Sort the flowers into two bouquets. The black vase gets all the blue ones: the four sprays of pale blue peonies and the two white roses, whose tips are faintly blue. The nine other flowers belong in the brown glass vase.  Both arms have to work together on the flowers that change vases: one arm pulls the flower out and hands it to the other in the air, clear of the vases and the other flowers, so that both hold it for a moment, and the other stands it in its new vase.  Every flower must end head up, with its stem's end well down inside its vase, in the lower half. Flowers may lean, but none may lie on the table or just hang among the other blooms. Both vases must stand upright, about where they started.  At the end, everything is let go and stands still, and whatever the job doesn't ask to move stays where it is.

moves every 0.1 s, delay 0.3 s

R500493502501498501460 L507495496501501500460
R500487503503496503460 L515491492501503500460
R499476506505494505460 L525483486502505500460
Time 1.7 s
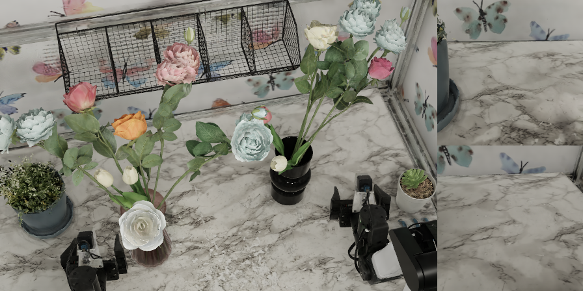C554 R585841462498523597600494504093 L432837425490520597599497511094

R500465508508493507478 L531478482503506500478
R499467508508493507487 L525485484502504500488
R497466509507491508500 L525491483499503499500
R497468509506490509500 L526495483497503498500
R497463509507489510500 L531491480498504499500
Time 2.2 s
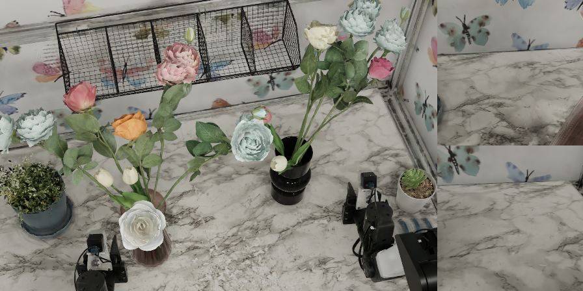C554 R585836463492519598600497508034 L441829421497514599600498504034

R496469507506491508500 L520495485498502499500
R495470506505490508500 L518499484496501499500
R496469506505490509500 L520500484495502499500
R498462508507489510500 L528494481497504499500
R497467506506491508500 L519491486
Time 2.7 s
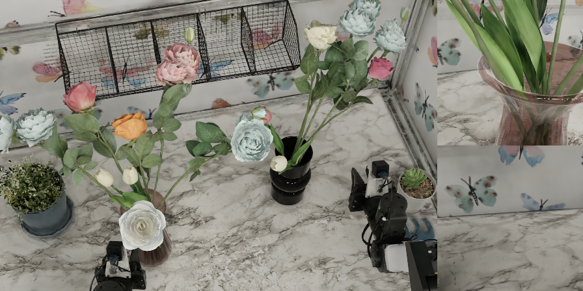C554 R586826466481511598598505518033 L453821415506509599600498495033

R496467505506490509500 L517490487499500499500
R496466505505489509500 L519486487499500500500
R498460507506489511500 L526477483501502499500
R498465505505491508500 L516476488
R497466504505490509500 L513477489502498499500
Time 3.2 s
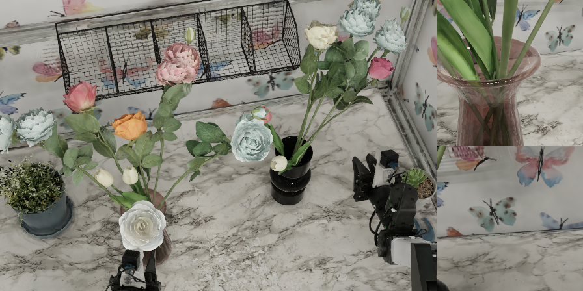C554 R585817469470504595595514529033 L465819408514511598599498486033

R498466503504489510500 L515481488501498500500
R499460505505488511500 L524475483503501499500
R499468504504491508500 L514476488503499498500
R498473504503491508500 L511474489504498498500
R498477504502491508500 L513473489504498498500
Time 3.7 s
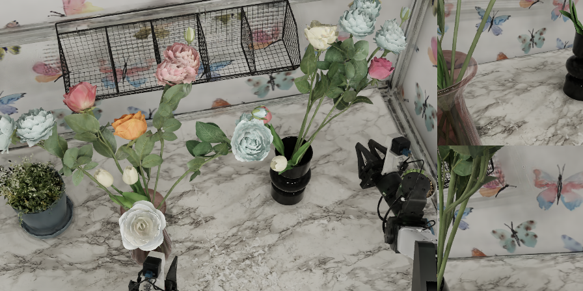C554 R585806472460495592589522540033 L477812401523509597597498477033

R500473506503491509500 L524470484504501497500
R500476505503493507500 L516475489503499498500
R500478503503494506500 L511472491504498497500
R500479503503494505500 L510466491504499496500
R502479504503494505500 L517460488505502496500
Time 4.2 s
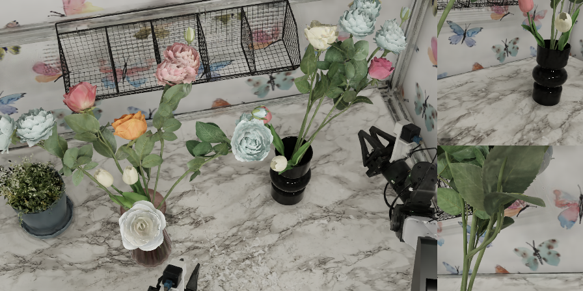C554 R585797474452488587582529550033 L489805394531506595595499469033

R502483503503496504500 L516455488505504496500
R502488502503498503500 L513454490505505498500
R501491501 L509454491504505498500
R502492502 L508453492504506499500
R502493502 L507454493504508500500
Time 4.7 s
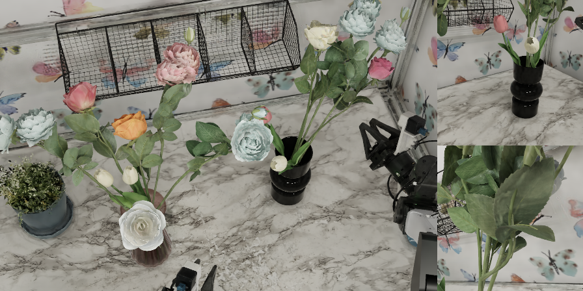C554 R584792474446484583576533556033 L496794389537501593593497463033

R502493502 L506455493504509501500
R503493501 L506468494503508502500
R502494501 L506468494502509502500
R502496500 L507467494502510502500
L508458493503511501500
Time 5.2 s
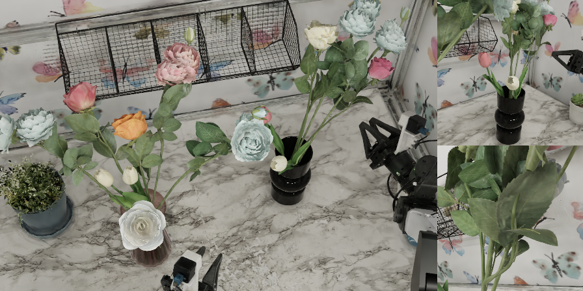C554 R584791475446483582576533556033 L499775386543494590590495456033

L506467493503509501500
L507467493503510501500
L507466493503510502500
L508457492503511501500
L506466492503510501500
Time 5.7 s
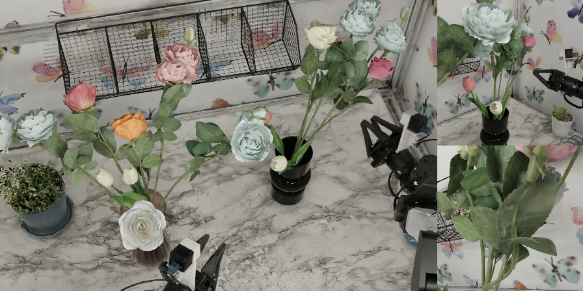C554 R585790475446481582576532557033 L501761385552491585585495448033

L505467491503510501500
L506468492503511501500
L508458491503512500500
L506467492502510500500
L506468490502510500500
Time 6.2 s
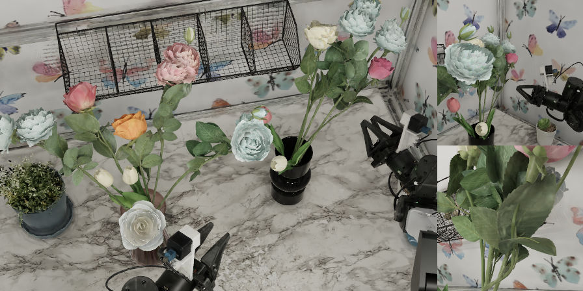C554 R585790475446481582576532557033 L502747383559488580580496440033

L506467490502511500500
L506460490502512499500
L505468491502510499500
L505474490501510499500
L505478490501509500500
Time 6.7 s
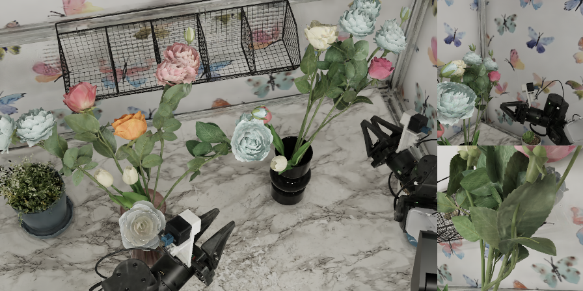C554 R585790475446481582576532557033 L504732381567484573573497432033

L504476492501508500500
L503478492501507499500
L501484493500506499500
L501487494500506500500
L500488495500505499500
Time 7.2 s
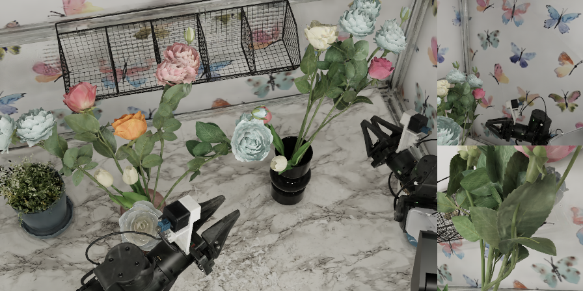C554 R585790475446481582576532557033 L506721379573481566567498426033

L500488494500504499500
L500489494500504499500
L499488494500504499500
L499487494501504499500
L499490495501503499500
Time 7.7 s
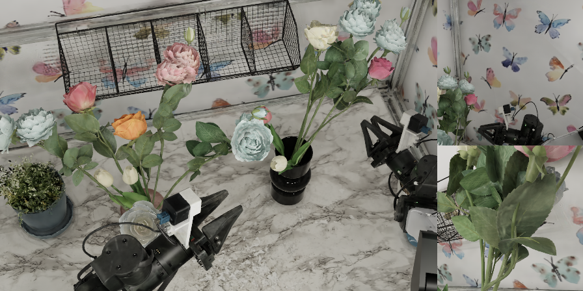C554 R585790475446481582576533557033 L507716379576481563563498423033

L498494496
L498496497
L498496497
L498496497
L497495496
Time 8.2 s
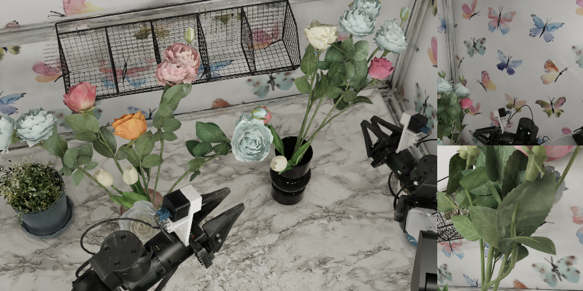C554 R585790475446481582576533557033 L508714378577480561561498421033

L498496497
L499498499
hold
hold
hold
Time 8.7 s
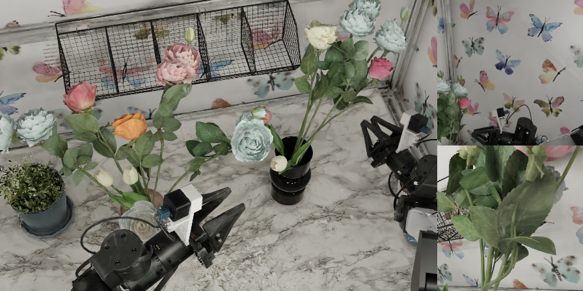C554 R585790475446481582576533557033 L508714378578481560561498421033

hold
R496499506499500499500
R492497511
R486495520499501498500
R482496526499501498500
R486504525497502498500
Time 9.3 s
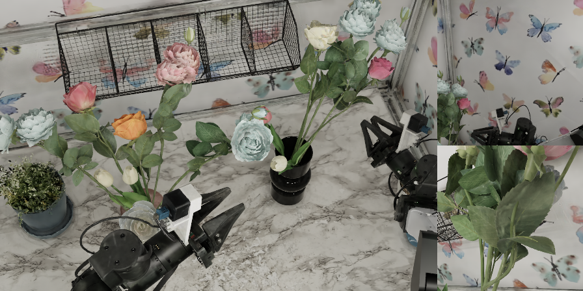C554 R585790475446482582576533556033 L508713378578480560560498420033

R489510524496503498500
R491511522496503498500
R490509522497502498500
R491508520498502498500
R493509516498502498500
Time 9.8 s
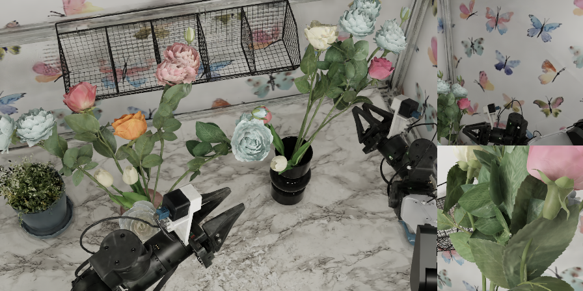C554 R580785482446482582576532557033 L508713378578480560560498420033

R493509514499502498500
R493508513
R493508514
R493507514
R493508513
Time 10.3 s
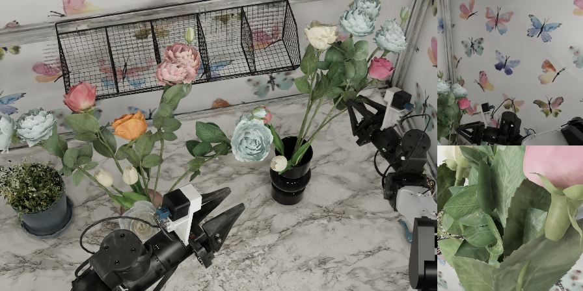C554 R577785486446483583576532556033 L508713378578480560560498420033

R494508510
R496509508
R497508507
R497508507
R497508507499501499475
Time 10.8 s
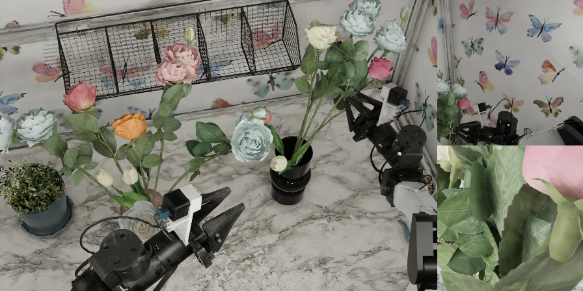C554 R576785489446483583577532556033 L508713378578480560560498420033

R497508506499501499475
R497508505499501499487
R498504503
R500501502
R500500501
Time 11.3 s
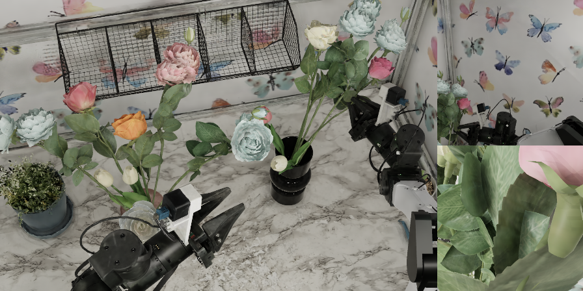C554 R575787490447484583577532555007 L508713378578480560560498420033

hold
hold
hold
hold
R500500500500500500495
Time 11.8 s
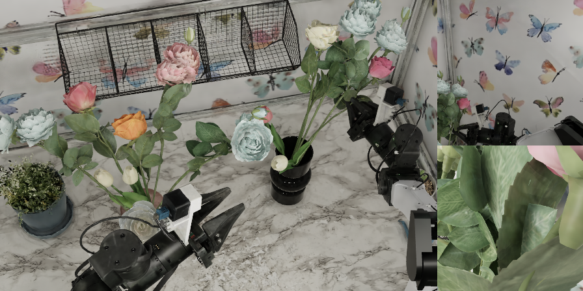C554 R575787491447485584578531555007 L508713378578480560560498420033

R500500500499500500495
R500500500500500500495
hold
R502501500
hold
R501495498500500499509
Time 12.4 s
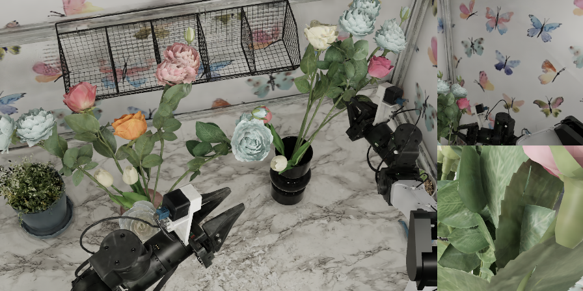C554 R574787491447485583577532555003 L508713378578480560560498420033

R499490497501500498500
R498479495502501496500
R498468492503501494500
R497454488505502492500
R495442484507503491500
R490437481508503490500
R487438479506503490509
R485442478505502490500
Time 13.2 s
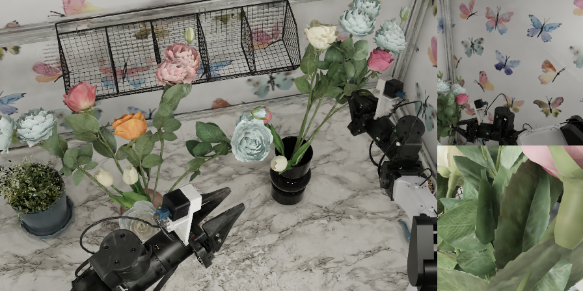C554 R574780490448487584580527554004 L508713378578480560560498420033

R485443477504503490500
R488444477503503491500
R491445478502503492500
R496448480500503495500
R500453482499503496500
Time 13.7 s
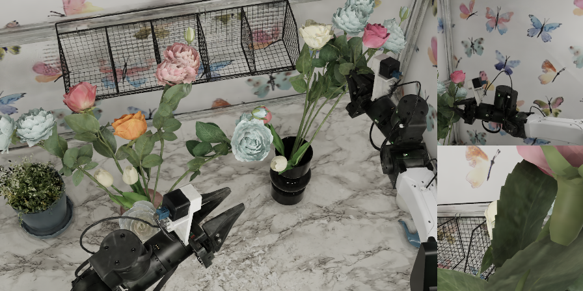C554 R569756485448485584584510554004 L508713378578480560560498420033

R501461484498502498500
R502468487497501498500
R497478484495499498500
R492483480494497497500
R487489471494495496500
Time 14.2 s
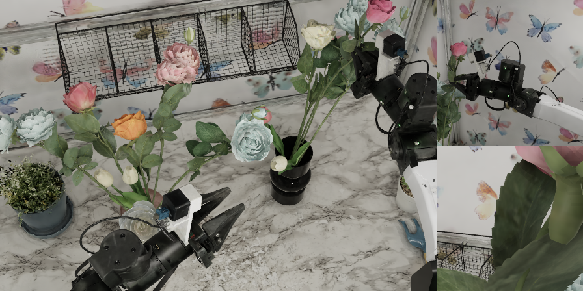C554 R568732478450483585586501551004 L508713378578480560560498420033

R484490464495494496500
R485492463496494496500
R485489456498494495500
R486482450500494495500
R486480446502493495500
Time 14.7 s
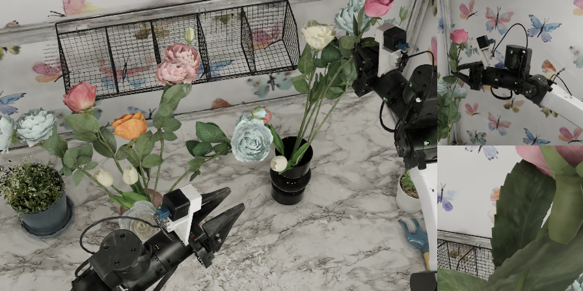C554 R564724471446489584584500554004 L508713378578480560560498420033

R491484457502495497500
R491488459501495497500
R488491459500495496500
R484490455500494496500
R490491462500495497500
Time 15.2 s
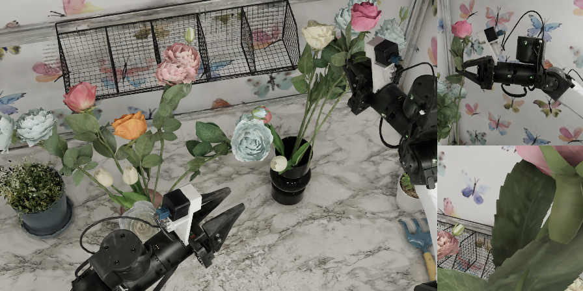C554 R558719455439492579579494560004 L508713378578480560560498420033

R492492461501496497500
R490494460501495497500
R483496455501493496500
R491495465501496498500
R492497466502496498500
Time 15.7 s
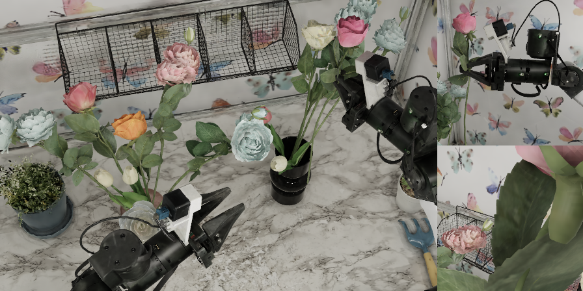C554 R551716443433495574574489566004 L508713378578480560560498420033

R490499465502496498500
R483501459502494498500
R489501469501496499500
R491503473501497499500
R489505473501497498500
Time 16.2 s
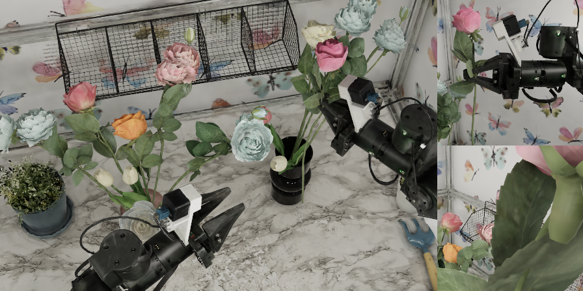C554 R542716428425498566566484574004 L508713378578480560560498420033

R482506465501495497500
R489504473501497499500
R491503476501498499500
R490503474502498499500
R484501466502495499500
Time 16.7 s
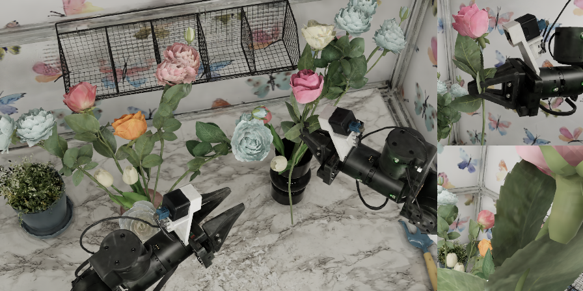C554 R533717414418500557556480580004 L508713378578480560560498420033

R489501475502497500500
R492501482501499500500
R491502485501499500500
R489501482501498501500
R489501484501498501500
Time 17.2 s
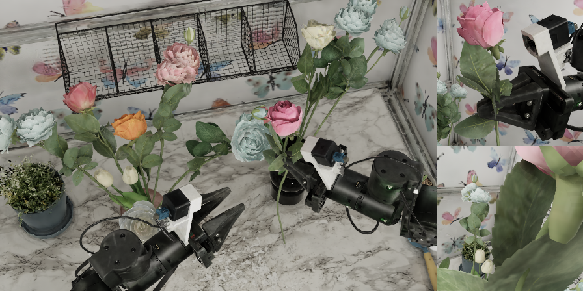C554 R526719401414501550548476584004 L508713378578480560560498420033

R491500489
R493497492500499503500
R495496493500499503500
R495496493500499503500
R494496492500498503500
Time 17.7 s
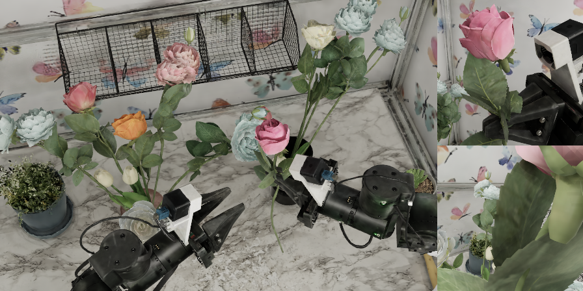C554 R522721395412503547545472585004 L508713378578480560560498420033

R494496492499498504500
R495495492499498504500
R496495493499498504500
R497495496499499504500
R499495498499499504500
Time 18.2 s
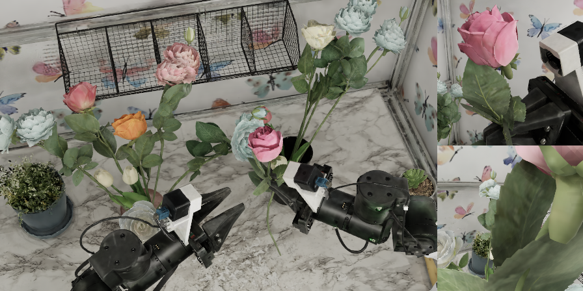C554 R520721392411504546543471585004 L508713378578480560560498420033

R499495498499499504500
R499495497499499504500
R500495498499499504500
R500496498499499503500
R502496499
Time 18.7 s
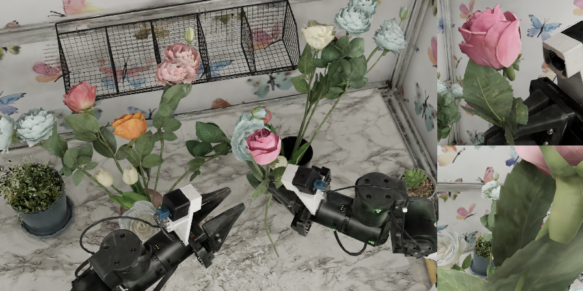C554 R519721391411503546543471586004 L508713378578480560560498420033

R503496499
R503497499
R503498499
R502499499
hold
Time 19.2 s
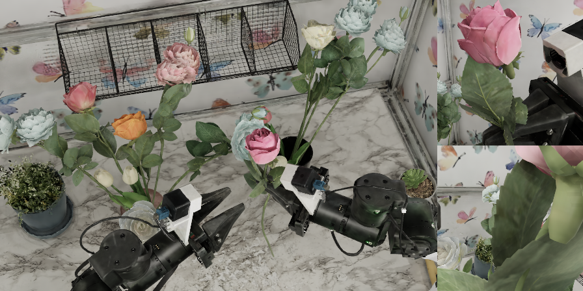C554 R519720391411502545543472586004 L508713378578480560560498420033

hold
hold
hold
R500501499500500500490 L504497503500500499500
L508493507500499497500
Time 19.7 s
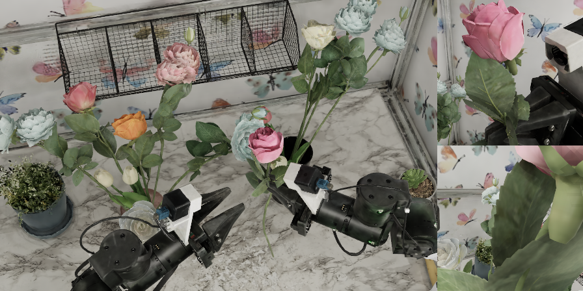C554 R519720391411501545543473586004 L508713378578480560560498420033

L515488513501499496500
L520482517502499494500
L527481523501498494500
L529481524501498493500
L526482521501499494500
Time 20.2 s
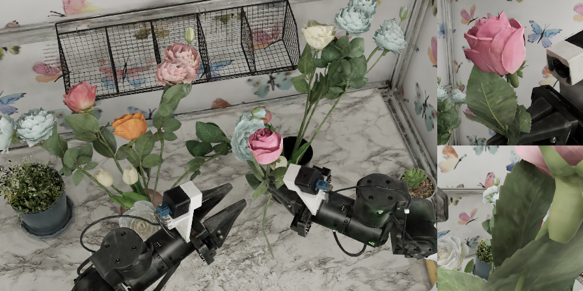C554 R519720391411501545543473586003 L509711379577477560561498421033

L521484516501499495500
L513483509501500495500
L510486506501500496500
L507494503
L505501502
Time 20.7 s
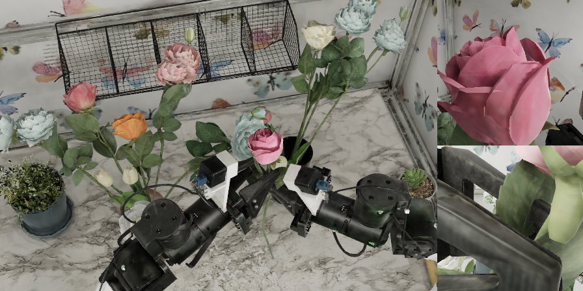C554 R519720391411501545543473586003 L521707390575475561562495422033

L504503501
L504504501
L503503501
L503503500
L503503500499500500467
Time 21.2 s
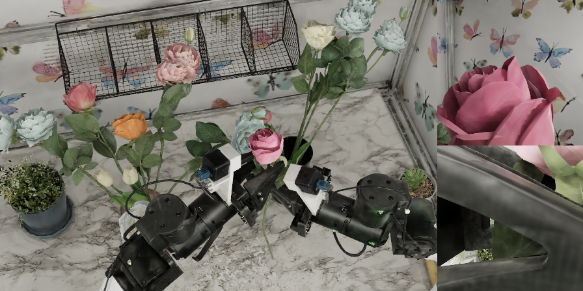C554 R519720391411501545543473586003 L523704391574472561562495422033

L503503500499500500467
L502503501499500500488
L500502502
L500502502
L501502502
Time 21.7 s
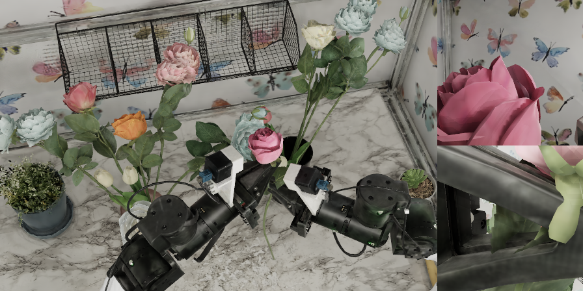C554 R519720391411501545544473586003 L524704390575472560562496421004

L501502502
L501502502
R499499500500500500519 L501502502
R500498500500500500519 L500502502
R500499500500500500514
hold
R498501500 L501499498502501502498
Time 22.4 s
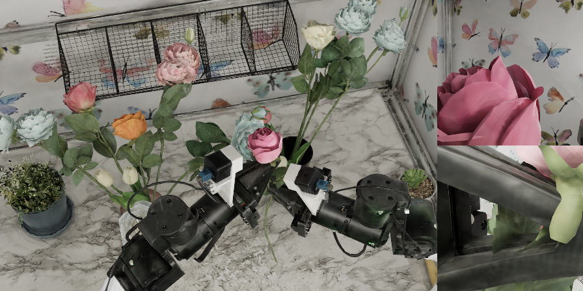C554 R520720391411501545544473586013 L524705391574472561562493422004

R498502500 L501499498502501502498
R507502496 L501499498
R515503492
R526504488499500499500 L492496502
R536505489497502499500 L483492505
